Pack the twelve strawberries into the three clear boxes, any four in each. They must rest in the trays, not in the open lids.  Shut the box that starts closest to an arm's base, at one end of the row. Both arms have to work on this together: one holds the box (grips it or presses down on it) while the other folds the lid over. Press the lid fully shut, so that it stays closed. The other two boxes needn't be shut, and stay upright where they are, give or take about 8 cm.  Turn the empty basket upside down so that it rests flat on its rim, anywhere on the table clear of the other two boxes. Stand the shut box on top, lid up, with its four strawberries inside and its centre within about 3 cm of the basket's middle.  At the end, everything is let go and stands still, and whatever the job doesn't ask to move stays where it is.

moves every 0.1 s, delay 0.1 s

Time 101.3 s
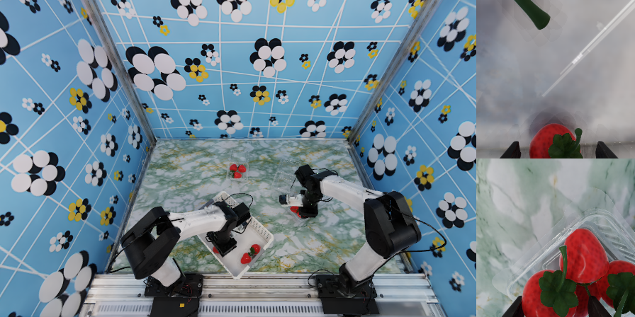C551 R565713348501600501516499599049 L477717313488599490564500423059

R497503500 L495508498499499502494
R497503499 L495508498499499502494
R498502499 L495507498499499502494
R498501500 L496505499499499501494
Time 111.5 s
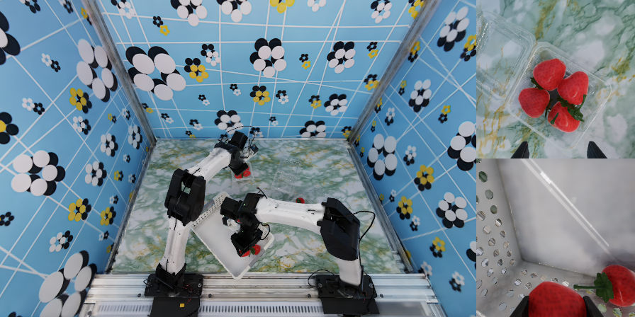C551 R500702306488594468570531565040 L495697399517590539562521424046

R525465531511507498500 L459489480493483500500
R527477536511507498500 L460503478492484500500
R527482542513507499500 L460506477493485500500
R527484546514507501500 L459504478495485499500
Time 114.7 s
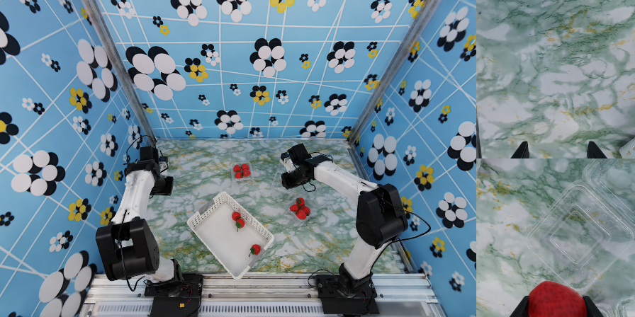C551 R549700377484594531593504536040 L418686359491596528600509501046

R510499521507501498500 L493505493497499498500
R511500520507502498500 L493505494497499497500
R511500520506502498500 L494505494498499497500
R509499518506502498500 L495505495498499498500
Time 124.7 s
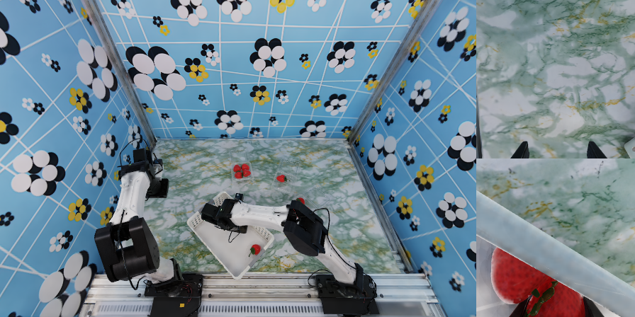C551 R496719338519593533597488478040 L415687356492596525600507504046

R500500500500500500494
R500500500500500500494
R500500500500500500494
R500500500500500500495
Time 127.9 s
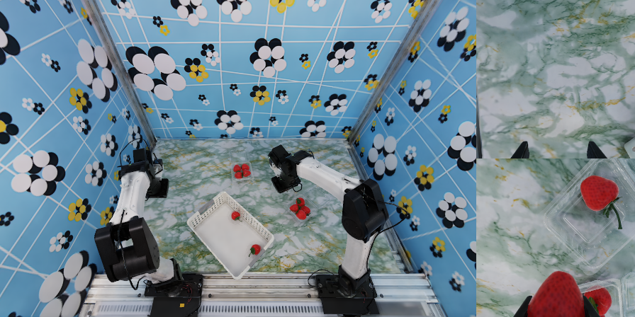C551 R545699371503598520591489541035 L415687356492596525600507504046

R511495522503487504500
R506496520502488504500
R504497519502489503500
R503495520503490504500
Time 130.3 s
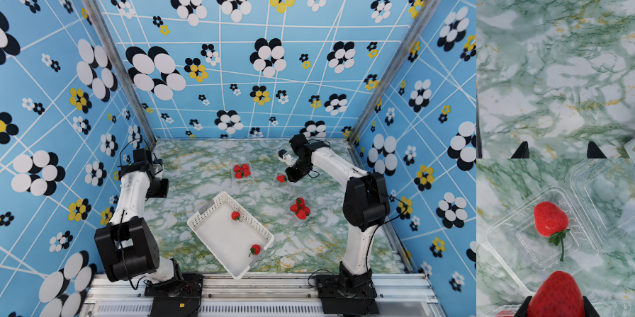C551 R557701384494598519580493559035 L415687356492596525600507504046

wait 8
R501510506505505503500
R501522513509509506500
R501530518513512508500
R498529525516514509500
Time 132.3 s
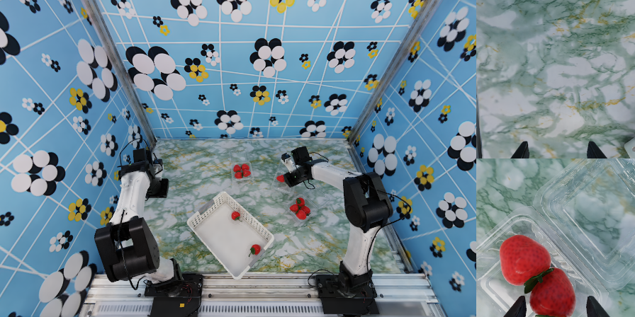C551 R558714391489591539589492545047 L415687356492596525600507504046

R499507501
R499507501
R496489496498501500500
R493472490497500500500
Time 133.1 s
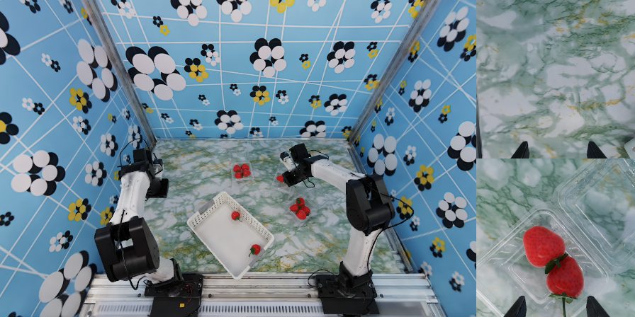C551 R554708386489593534588494547047 L415687356492596525600507504046

R480480459491495496500
R479481456490494496500
R486483469493496497500
R486481470494496497500
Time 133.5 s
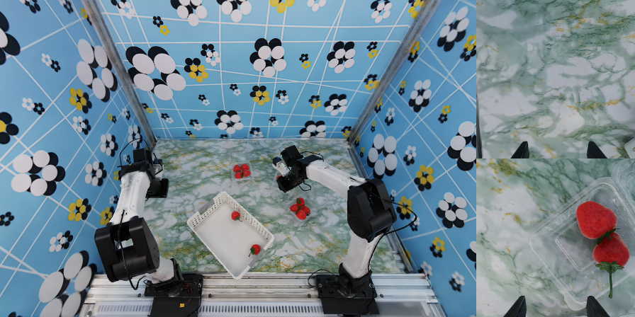C551 R546705375489596524584496553047 L415687356492596525600507504046

R485480467494496497500
R480478460492495496500
R485480470495496497500
R487480470494496497500
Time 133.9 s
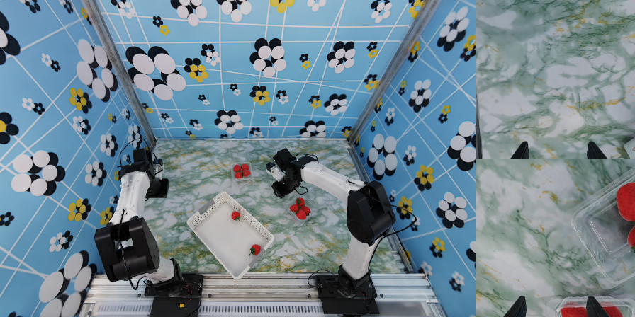C551 R540702366490598516581498558047 L415687356492596525600507504046

R487481466493496497500
R482479460492495496500
R485481467494496497500
R486482466493496497500
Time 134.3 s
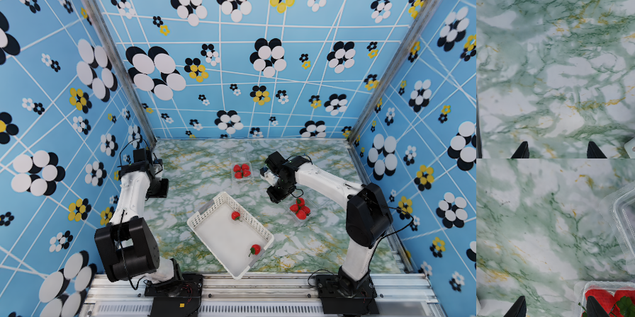C551 R534700357493599509578500562047 L415687356492596525600507504046

R487482464492496497500
R483481459491495497500
R478484453490494497504
R480488452488494496500
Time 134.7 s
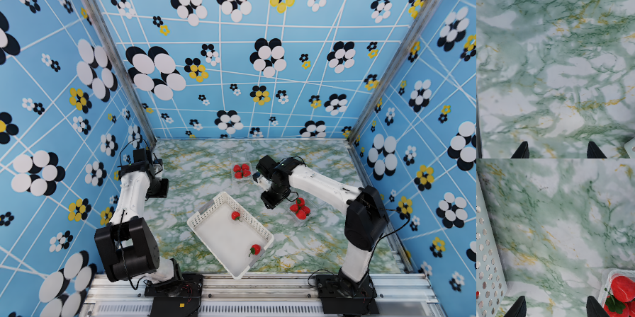C551 R527696348494600504575502566047 L415687356492596525600507504046

R482491452488495495500
R482495453487495494507
R483500453487495493507
R484502455487495493500
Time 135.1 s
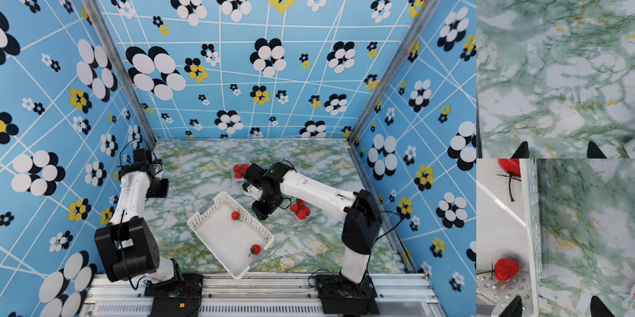C551 R519693335495600495570507571054 L415687356492596525600507504046

R491501465490496494500
R494502471491497495500
R496503475492498495500
R495504476492497495500
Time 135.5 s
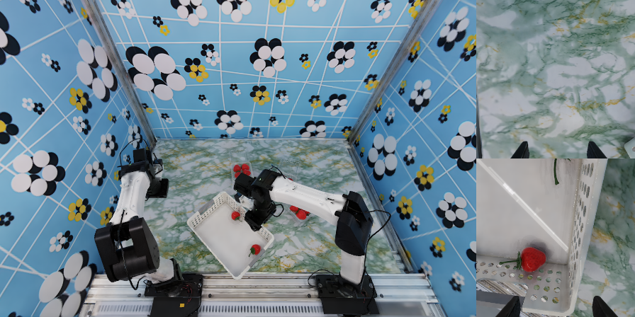C551 R514694326498599487567511574056 L415687356492596525600507504046

R495503477493497495500
R496502480494497495500
R498501483495498496500
R499500485495498496500
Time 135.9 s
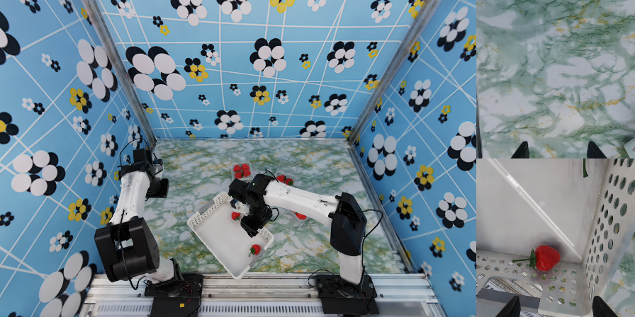C551 R511696321500598482565513575056 L415687356492596525600507504046

R500501485495498496500
R500501485495498496500
R500501485495498496500
R501500487496498496500
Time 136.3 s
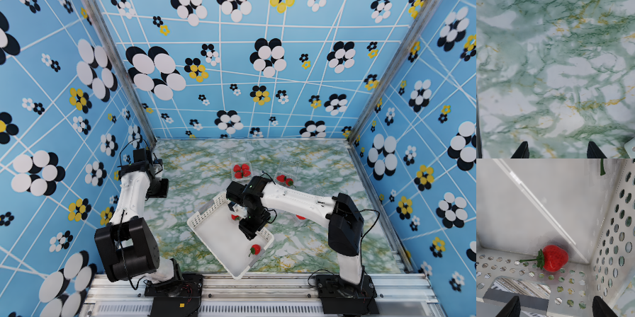C551 R509697319501598480564515575056 L415687356492596525600507504046

R502499490497499496500
R504499491497499496500
R504498492497499496500
R505499492497499496500
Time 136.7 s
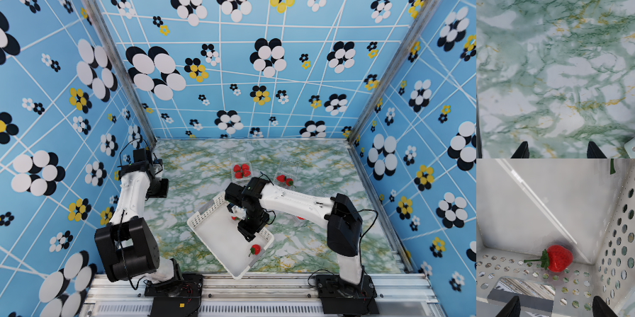C551 R509697318501598479564515575056 L415687356492596525600507504046

R505499493497499496500
R504499493498499497500
R503499495
R502499497
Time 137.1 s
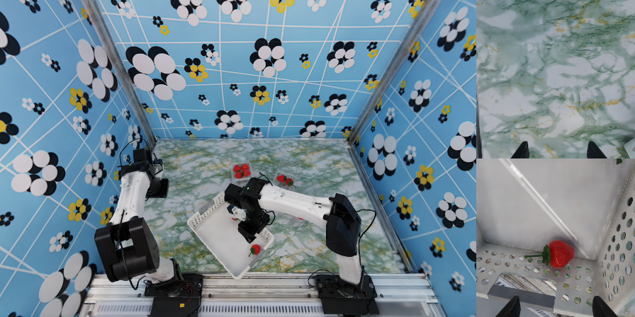C551 R509697316504597477564515575056 L415687356492596525600507504046

hold
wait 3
R501514498499500498500
R504529495499500497500
R505539492498500495500
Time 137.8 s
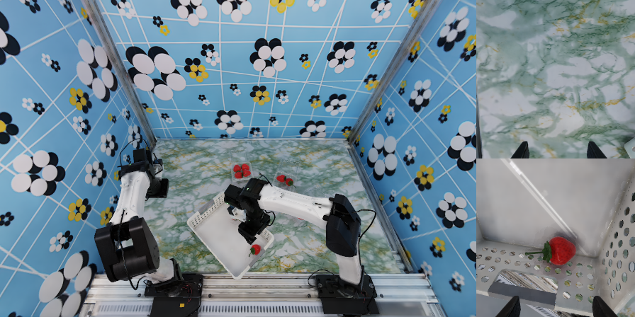C551 R510698315505597477564515575056 L415687356492596525600507504046

R506547490498500496500
R502548491
R499534495
R496527497
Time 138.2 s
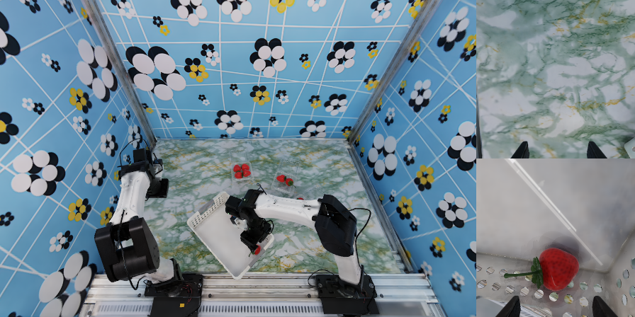C551 R513709312511596474565513575056 L415687356492596525600507504046

R495523498502501503500
R499522496
R500520496
R499514498500500500495
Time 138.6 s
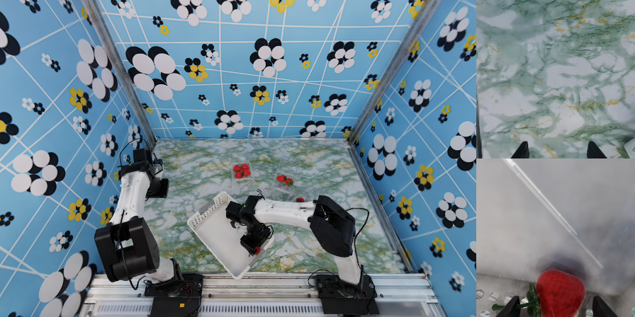C551 R513716310509596475565513575056 L415687356492596525600507504046

R499510499500500500495
R501507499500500500494
R501505499500500500494
R502505499500500500494
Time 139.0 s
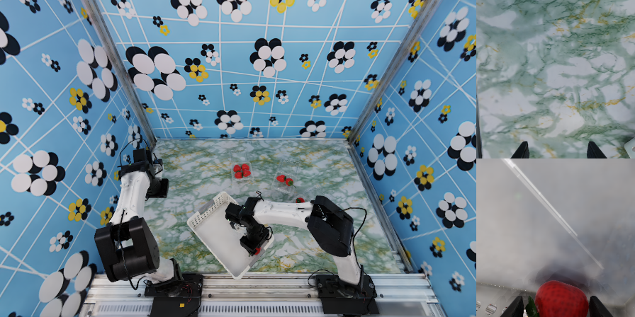C551 R512718311509596475565513575051 L415687356492596525600507504046

R502505498500500500494
R502504498500500499494
R501502499500500500494
R500501500500500500494
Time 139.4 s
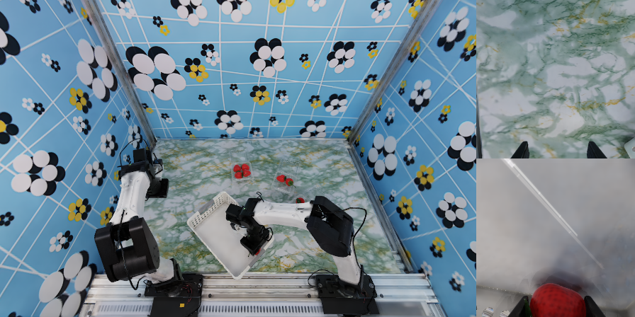C551 R512719310509596475565513575041 L415687356492596525600507504046

R501501500500500500494
R501500500500500500494
R501500500500500500494
R501500500500500500495
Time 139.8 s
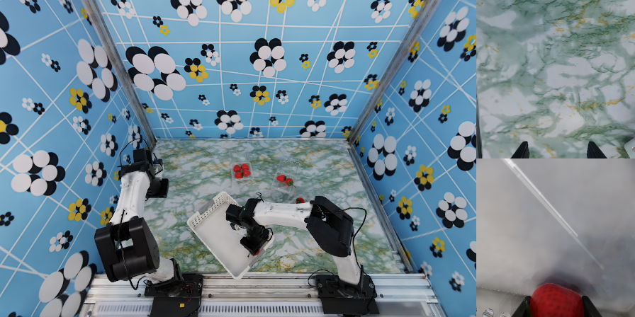C551 R512720310509596475565513575038 L415687356492596525600507504046

R501500500500500500495
R499479505500500500507
R497458511
R495438516502503500500
R495428518503505501500
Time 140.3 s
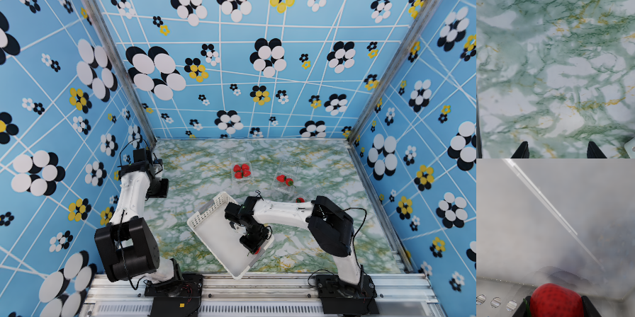C551 R511714311509596475565513575037 L415687356492596525600507504046

R506432522504507499500
R515437525505509498500
R524453532505509497500
R530467536506509498500
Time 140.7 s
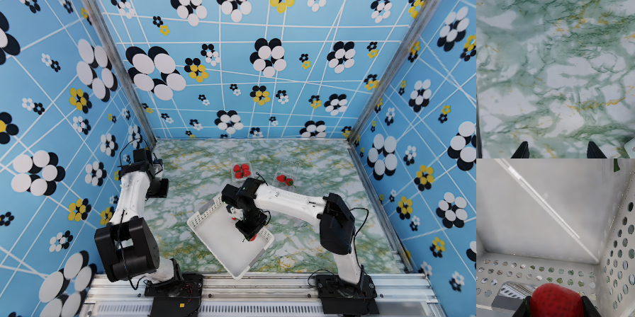C551 R508697318505597477569513571037 L415687356492596525600507504046

R529477534506507498500
R528482536506506499500
R526484538507504501500
R524484540508503502500
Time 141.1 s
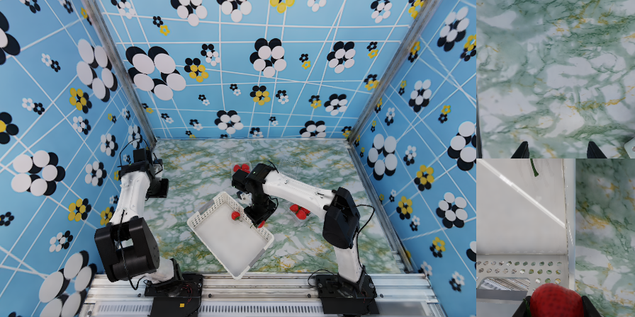C551 R516694329506598479577509563037 L415687356492596525600507504046

R525486543508503502500
R524487544509503503500
R523489544509503503500
R522493545509503503500
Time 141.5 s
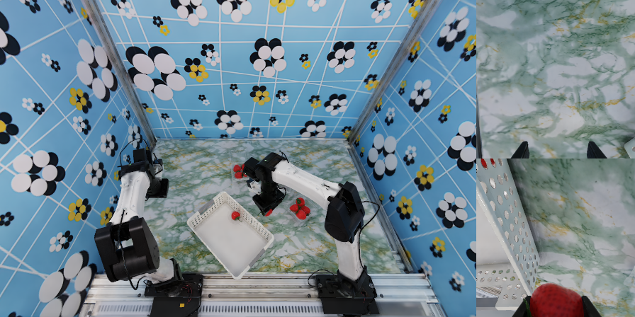C551 R525694340505598481582507557037 L415687356492596525600507504046

R521495546509502502500
R520498546509502502500
R521503546509503501500
R522507546508503500500
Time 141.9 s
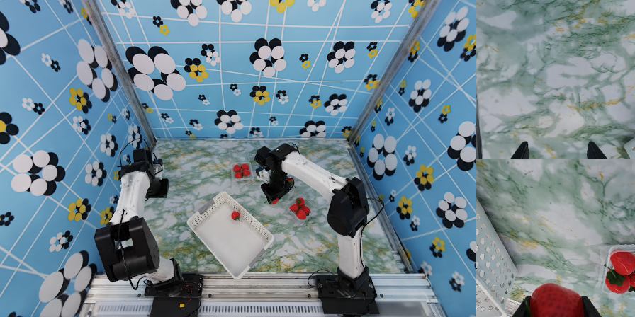C551 R532693352501599487585506552037 L415687356492596525600507504046

R521507546508503500500
R521506548508503500500
R521505548508503501500
R521504545508503500500
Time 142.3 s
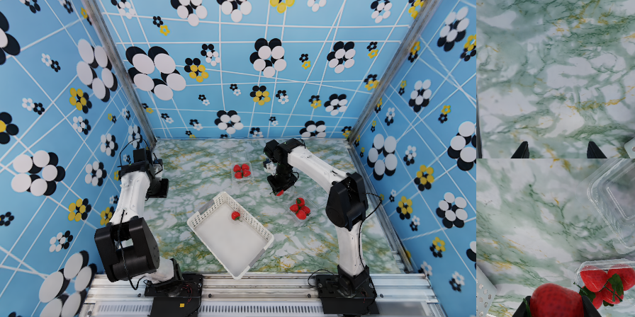C551 R539697364501600490589504546037 L415687356492596525600507504046

R516502534507501500500
R513501529506500500500
R511500527506500500500
R511500527506501500500
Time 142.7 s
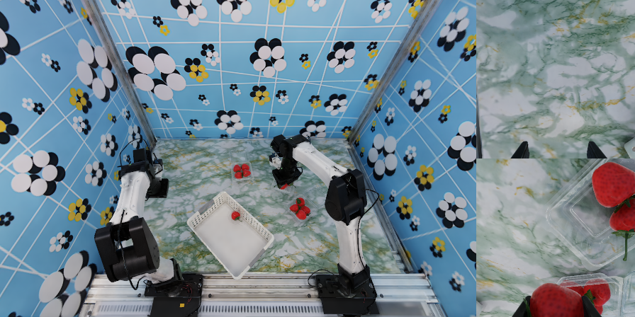C551 R544699373500600494591503542037 L415687356492596525600507504046

R511501525505501499500
R511500522505501499500
R509499520505500499500
R508498518505500499500
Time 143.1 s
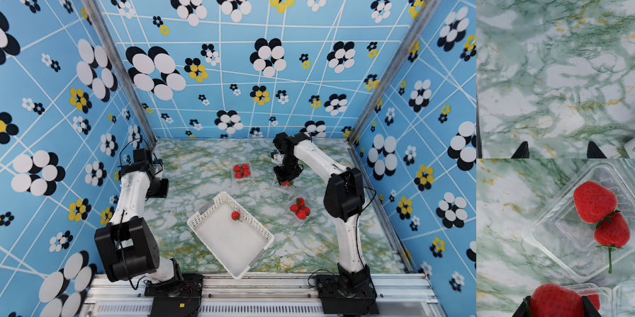C551 R546700378499600496591502540037 L415687356492596525600507504046

R508498519505500499500
R508499519505500499500
R509499518504500499500
R507498515504499499500
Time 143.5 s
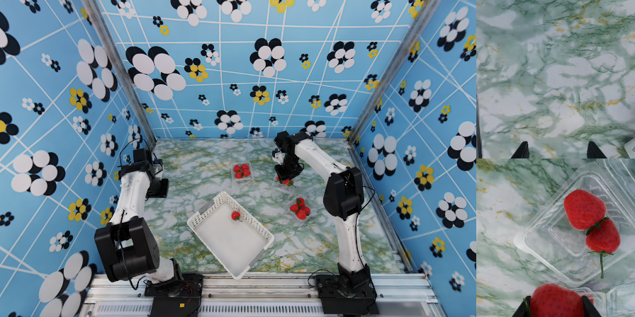C551 R547701380499600497592502539037 L415687356492596525600507504046

R506497513504499499500
R505497510503499499500
R504497509503499499500
R504497509503499499500
R505497509503499499500
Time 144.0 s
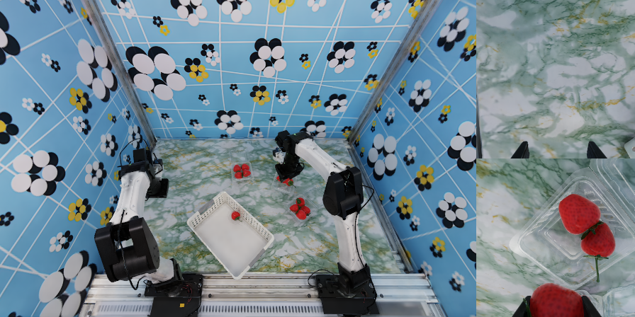C551 R548701381499600497592502539037 L415687356492596525600507504046

R504497508503499500500
R503498506
R501499503
hold
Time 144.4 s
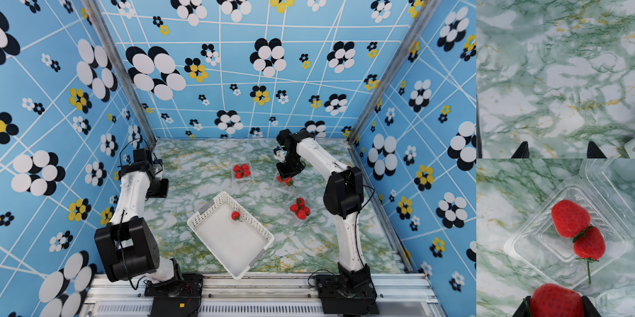C551 R549700383500600499592500540037 L415687356492596525600507504046

hold
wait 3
R495511501
R491523502
R489532503
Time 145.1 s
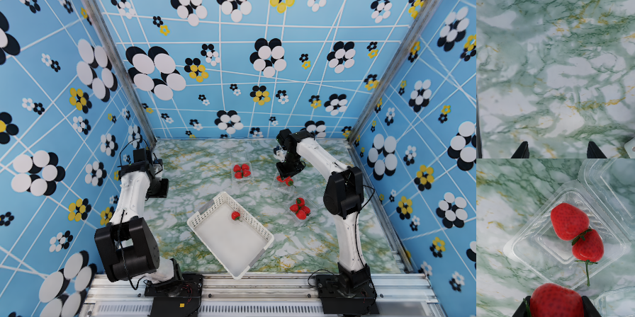C551 R549701384499600501592500540037 L415687356492596525600507504046

R488539502
R488534501
R489527500
R493519499
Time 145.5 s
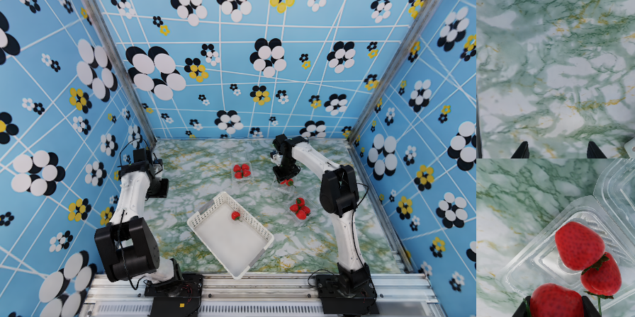C551 R547710386500600500591500541037 L415687356492596525600507504046

R496516498
R497513496499502499514
R497510496499502499511
R498508495498502499506
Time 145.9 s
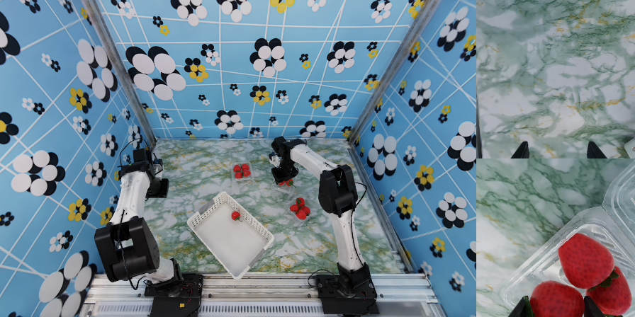C551 R546713387499600502591500541045 L415687356492596525600507504046

R498507494
R499507494
R499507494
R495488491499503500500
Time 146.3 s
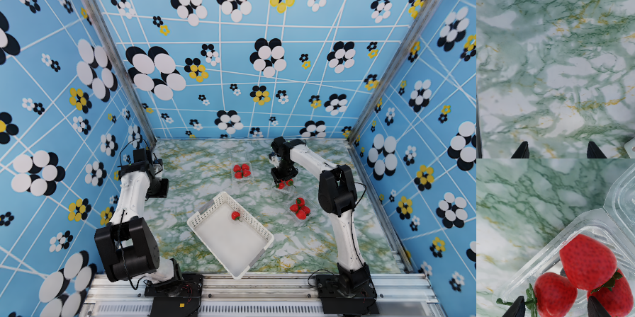C551 R546714387499600501592500540048 L415687356492596525600507504046

R491469489500504500500
R482462483503509501500
R474457479506513502500
R477460481507513503500
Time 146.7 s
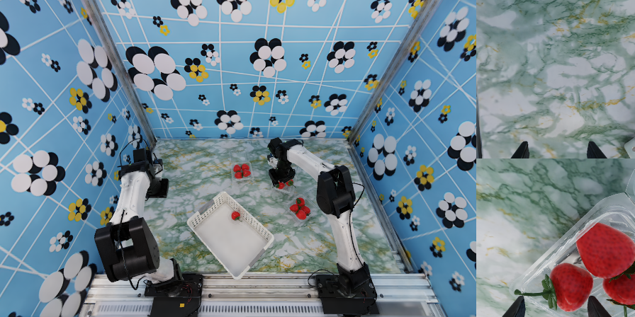C551 R543713384501600499593500537048 L415687356492596525600507504046

R476464479508515504500
R476470479509518504500
R478475481509518503500
R472473481510519504500
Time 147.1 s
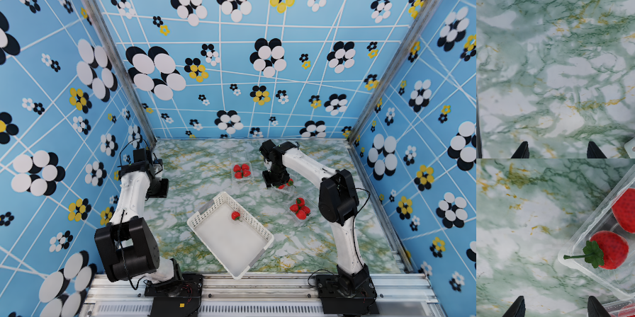C551 R533706374500600504597499524048 L415687356492596525600507504046

R469471483511521505500
R474472484511520505500
R473471483511520505500
R473471482512521505500
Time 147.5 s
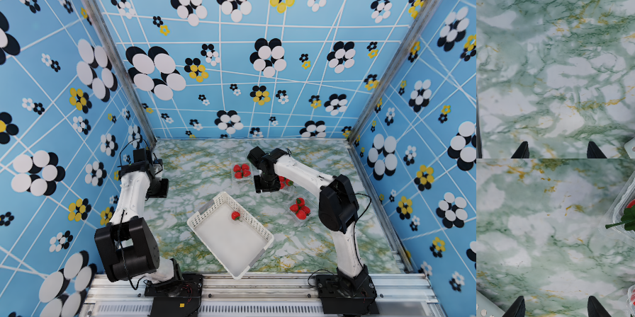C551 R523702366500600510600499509048 L415687356492596525600507504046

R475472485511520505500
R474473482511521505500
R474474482511522505500
R476473485511521505500
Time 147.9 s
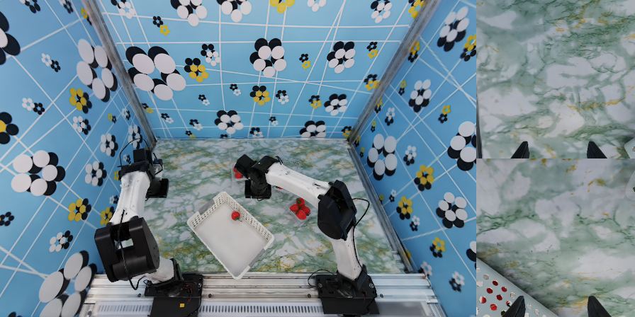C551 R513700359501599516600500493048 L415687356492596525600507504046

R474473484512521505505
R472475484512522505505
R476480485511521504500
R475488483510521503505
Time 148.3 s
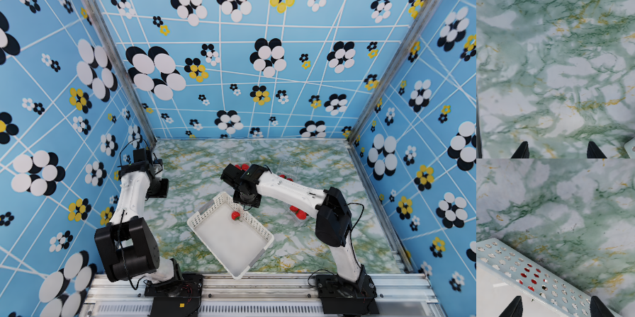C551 R502695351500597525597506477052 L415687356492596525600507504046

R478496484508521502505
R481498485508520501500
R489496492507516501500
R493495495506514501500
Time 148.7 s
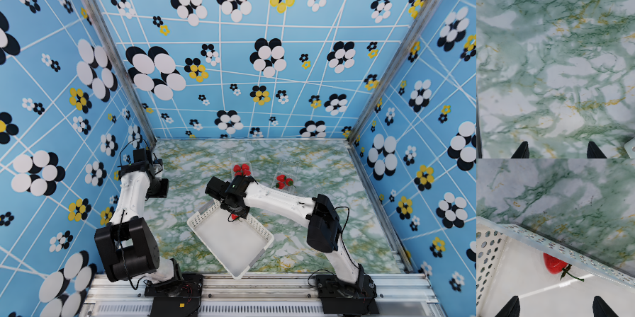C551 R493696344502595531592510462057 L415687356492596525600507504046

R495495498506512501500
R493496497506511500500
R493498495505509500500
R495497496505508499500
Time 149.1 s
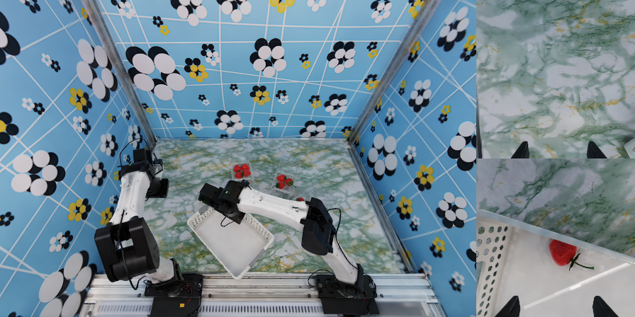C551 R489696341504594534587513453057 L415687356492596525600507504046

R498496498505507499500
R498495500505506499500
R498495500504506499500
R498496499504505499500
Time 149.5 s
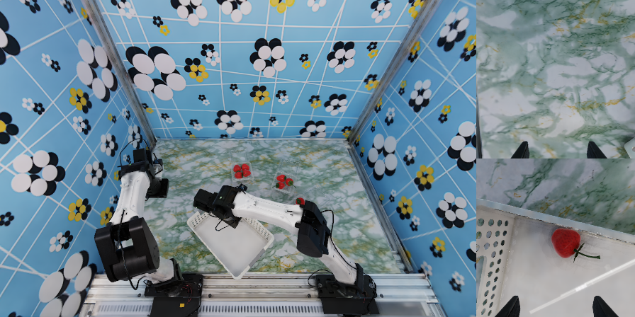C551 R487698339505593535584515448057 L415687356492596525600507504046

R500495500504504499500
R503495501503503499500
R503493503503502499500
R504493504503501499500
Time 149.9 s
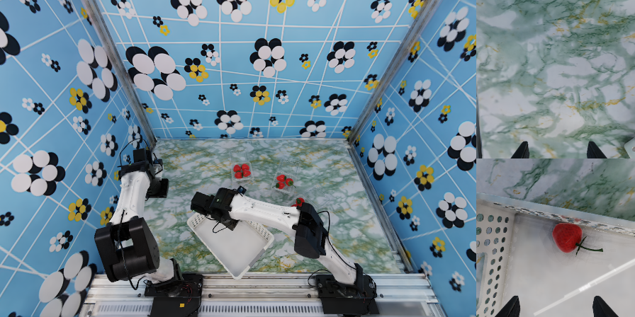C551 R485698338506593536583516446057 L415687356492596525600507504046

R504493505503501498500
R504493505503501498500
R503494504
R503497502
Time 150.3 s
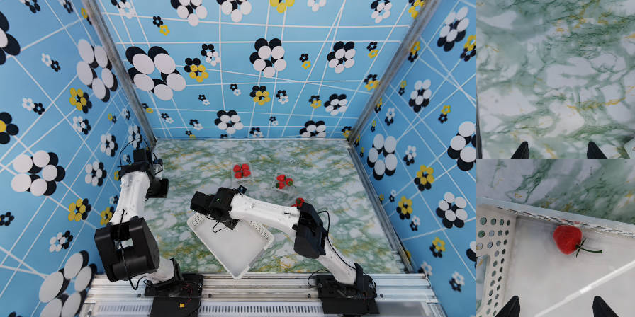C551 R486697338507592537582516445057 L415687356492596525600507504046

R502500501
hold
hold
hold
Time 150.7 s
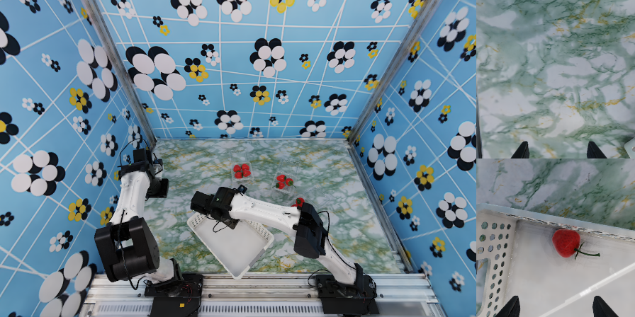C551 R486696339508592538582516445057 L415687356492596525600507504046

hold
R504513506499506499500
R509525513498513498500
R509523512498512498500
R511528514497511498500
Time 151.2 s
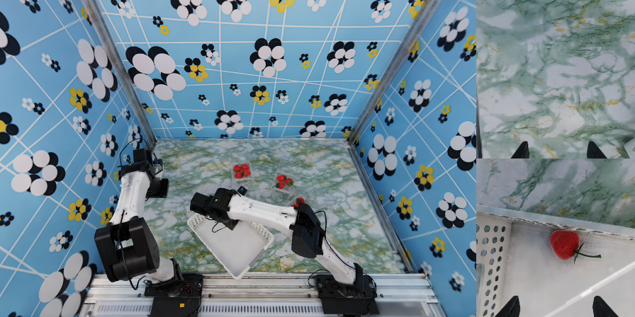C551 R486699339510592538581515443057 L415687356492596525600507504046

R512529515497511498500
R511533515497508498500
R511540513496505496500
R509536509496502497500
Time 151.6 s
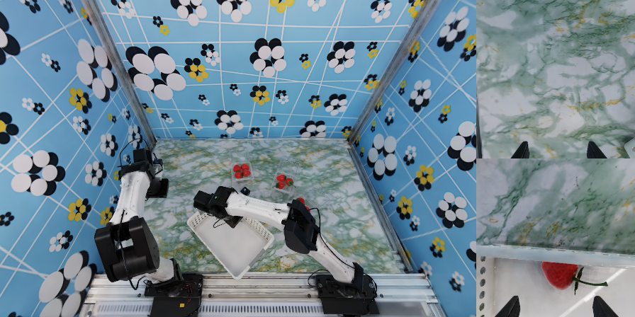C551 R490709344518592535574510434057 L415687356492596525600507504046

R506528507497501499500
R503519505
R502515504
R502512503498499501495
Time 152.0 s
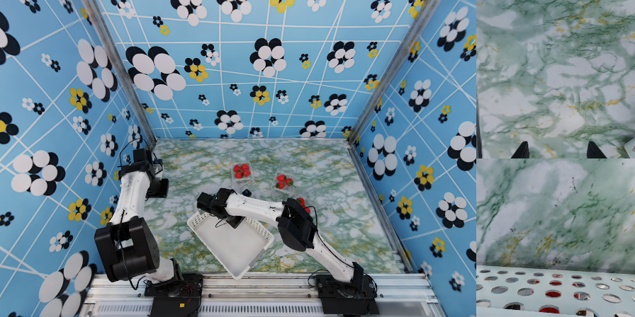C551 R492716347521592533573508432057 L415687356492596525600507504046

R503510501497499500495
R502507501497499500494
R502506500497499500494
R502506500497499500494
